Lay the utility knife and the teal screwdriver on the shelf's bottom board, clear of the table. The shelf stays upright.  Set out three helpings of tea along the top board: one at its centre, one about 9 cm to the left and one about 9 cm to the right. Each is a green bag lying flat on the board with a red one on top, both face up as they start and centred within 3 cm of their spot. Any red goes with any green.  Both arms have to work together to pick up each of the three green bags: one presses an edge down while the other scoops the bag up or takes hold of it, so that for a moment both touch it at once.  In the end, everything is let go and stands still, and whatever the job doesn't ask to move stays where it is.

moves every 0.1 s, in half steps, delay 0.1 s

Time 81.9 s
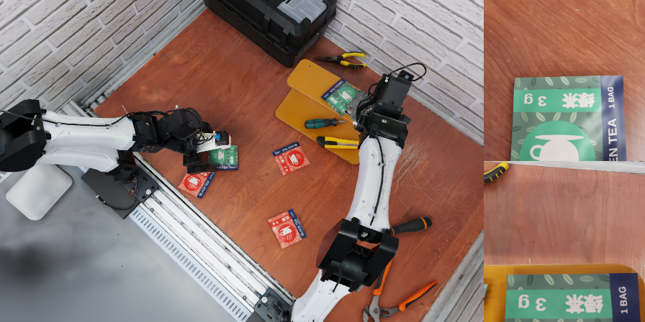C574 R590703340534579551583500444088 L484732321562578502502501400088

R488446492498498504500
R477446488497498508500
R448472479493494517500
R426494472491492526500
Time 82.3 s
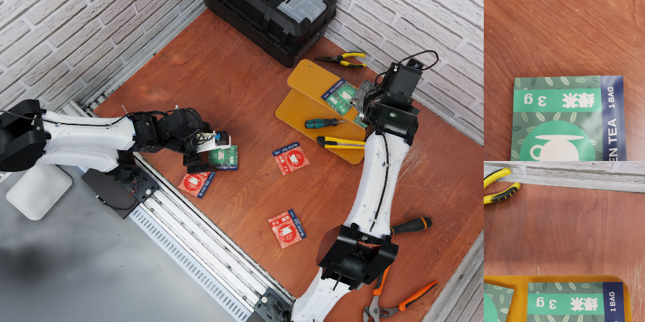C574 R590691341534577554583502445088 L484732321562578502502501400088

R408514466489490530500
R395518467492488533500
R393516465497488534500
R398506467502490533500
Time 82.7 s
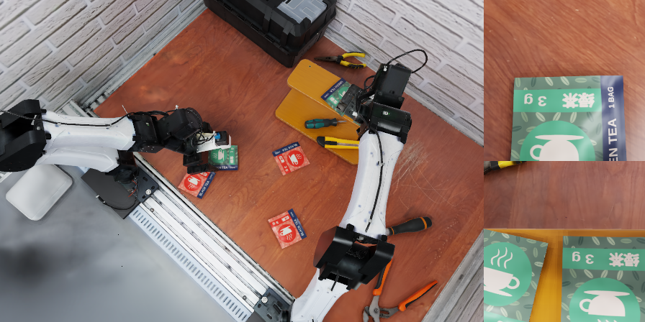C574 R580695339522584550585509448088 L484732321562578502502501400088

R403502470505490533495
R405500479507490533495
R404504480507490533492
R402508481507490533492
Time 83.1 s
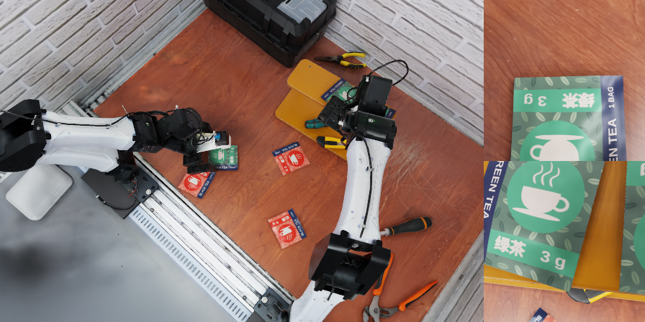C574 R565702333503588547585522452083 L484732321562578502502501400088

R402508481507490533492
R402506484509488532492
R405504484509488532492
R403504483510488533492
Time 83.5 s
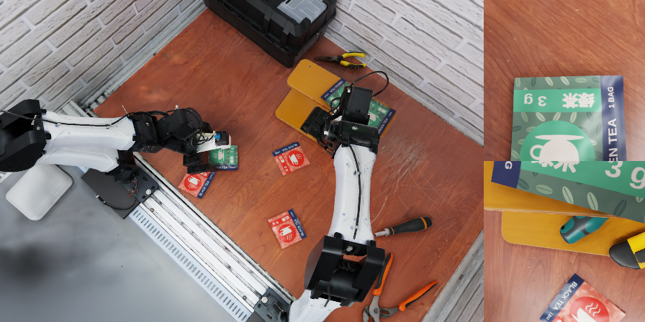C574 R553708330489589544583533455073 L484732321562578502502501400088

R403504483509490535492
R403504483509490535492
R402504484509490535492
R402504484509488535492
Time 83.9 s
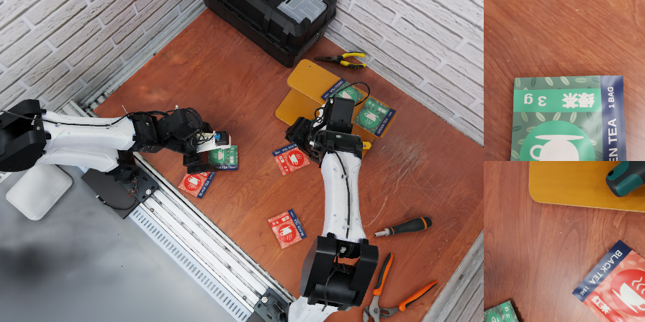C574 R538715326471586542578547458060 L484732321562578502502501400088

R402504481509488535492
R403504483509488535492
R403504483509488535492
R403502483510488536492
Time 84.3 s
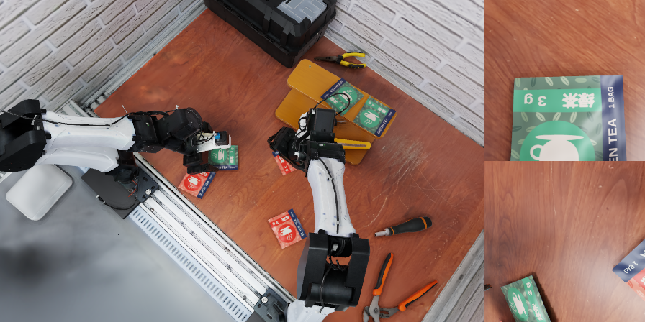C574 R524721323455581539571558461048 L484732321562578502502501400088

R408500485509490535492
R419498485509492532492
R431494491508492528492
R452488494507494520492
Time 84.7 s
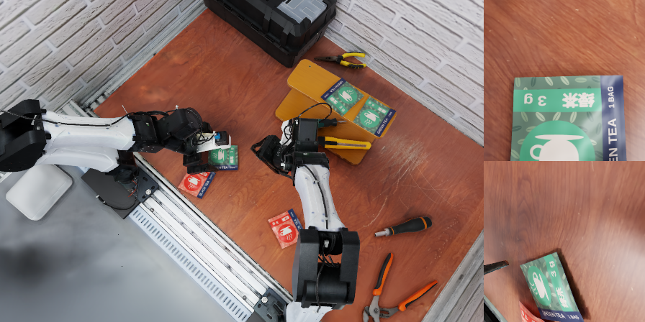C574 R512726320442573537564568464036 L484732321562578502502501400088

R461490494507494518492
R462498490505494515492
R463506484502494514492
R463508484500494513492
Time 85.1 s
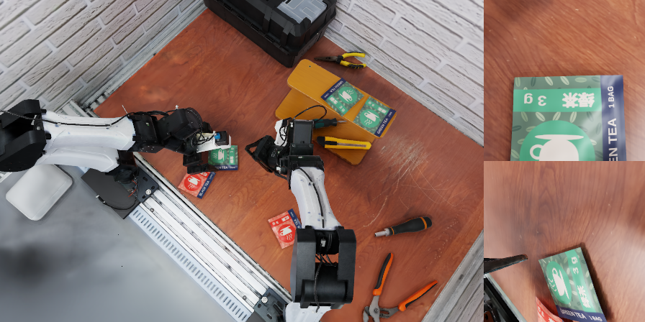C574 R508725321437568538560573467026 L484732321562578502502501400088

R466508485500496513492
R470512484499496511492
R470514484499496511492
R471512485499494511494
